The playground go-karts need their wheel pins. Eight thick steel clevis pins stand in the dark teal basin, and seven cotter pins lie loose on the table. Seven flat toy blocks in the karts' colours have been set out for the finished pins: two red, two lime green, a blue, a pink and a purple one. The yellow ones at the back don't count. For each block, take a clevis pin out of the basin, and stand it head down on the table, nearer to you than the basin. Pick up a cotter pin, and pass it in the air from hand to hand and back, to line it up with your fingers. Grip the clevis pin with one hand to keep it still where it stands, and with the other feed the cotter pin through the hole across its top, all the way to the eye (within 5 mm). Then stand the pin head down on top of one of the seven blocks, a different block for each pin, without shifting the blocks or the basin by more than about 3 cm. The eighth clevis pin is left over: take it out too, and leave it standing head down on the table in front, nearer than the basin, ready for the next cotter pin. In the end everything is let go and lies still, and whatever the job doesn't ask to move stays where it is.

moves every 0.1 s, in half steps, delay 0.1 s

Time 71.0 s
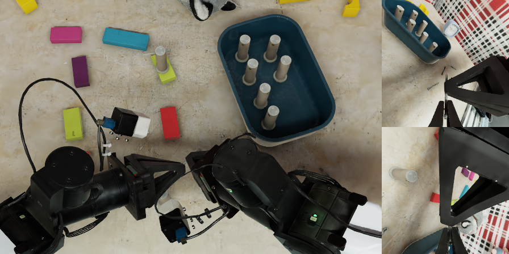C568 R502677310444563554460423549003 L498678305587533537549436441003

hold
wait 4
R500502500500500498514
R500504500500500498514
R500502500500500498511
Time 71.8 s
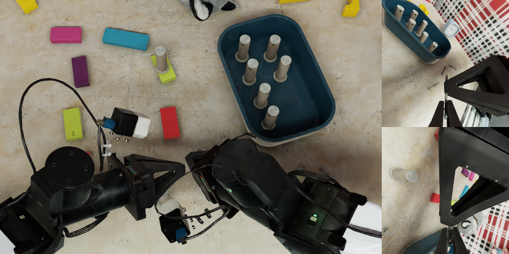C568 R502677310444563554460423549010 L498678305587533537549436441003

hold
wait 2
R509498491494496501500
R516498481490492501500
R526480474477492516500
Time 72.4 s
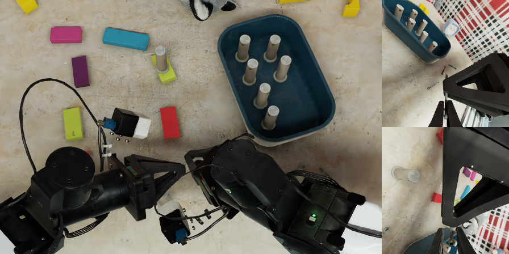C568 R503678309445565553458424550015 L498678305587533537549436441003

R532462469469492535500
R540466475448496555500 L501506494508510505498
R538478477433498568500 L503512488519522514498
R530496477420496573500 L507520483532538523498
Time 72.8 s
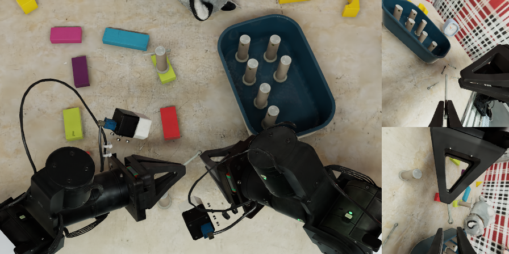C568 R510674308436562545471426560015 L499679305587533536549438439003

R518498474416492579500 L509526485543550531498
R508488475421488583500 L509532493555562532498
R506480479425484585500 L510538495563572531498
R507484489430484580500 L510540497562574525498
